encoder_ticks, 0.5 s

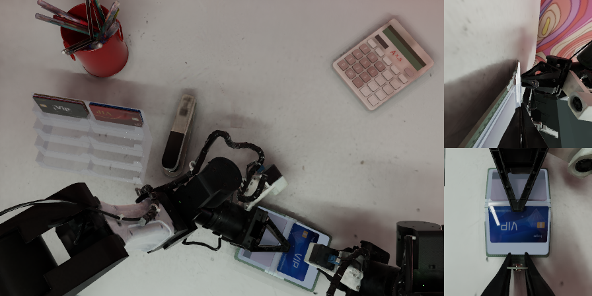R joints 11 73 21 -22 -34 -62, 177 -172 21, 12 60 -79, 98 -21 -1, 21. L joints -47 121 46 38 53 -60, 195 -91 34, -23 -90 -36, -7 -35 93, 0. Camera 158 -5 817, 23 6 -97, 18 -98 -1
2172,2873,2282,1800,1661,1340,21,1519,3420,2572,2485,2648,1361,0

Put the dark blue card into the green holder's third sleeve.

2171,2876,2282,1801,1658,1336,0,1514,3415,2574,2473,2639,1354,15
